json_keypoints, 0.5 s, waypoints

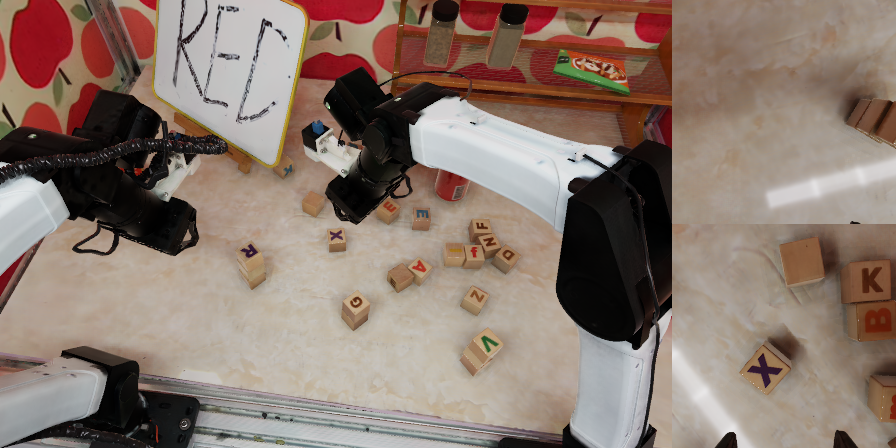R 322 25 115, 20 27 -94, 82 -58 1, 45. L 219 263 147, 33 -8 -94, -26 -97 -1, 46. Camera -118 -8 695, 57 7 -82, 12 -99 0
{"right": {"points": [297.7, -6.9, 228.0, 295.3, 43.8, 114.5, 348.5, 6.3, 115.3]}, "left": {"points": [180.1, 273.3, 260.1, 210.9, 231.7, 146.9, 227.9, 295.3, 147.3]}}

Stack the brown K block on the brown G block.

{"right": {"points": [392.0, 11.0, 205.4, 384.6, 61.4, 91.9, 440.8, 28.0, 92.3]}, "left": {"points": [180.1, 273.3, 260.1, 210.9, 231.7, 146.9, 227.8, 295.2, 147.3]}}
